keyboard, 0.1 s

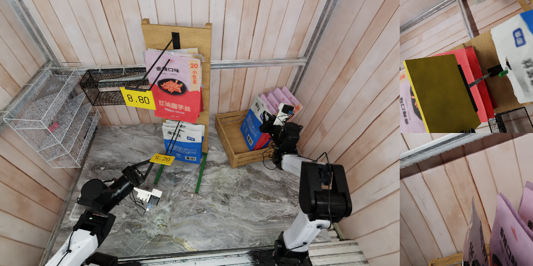R 286 593 633, -19 -6 98, 92 33 20, 3. L -173 558 358, 67 -9 74, -28 89 36, 2. Camera 858, -1 75 66, 100 1 0

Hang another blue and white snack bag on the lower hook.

R> a2 r21 w1 x2
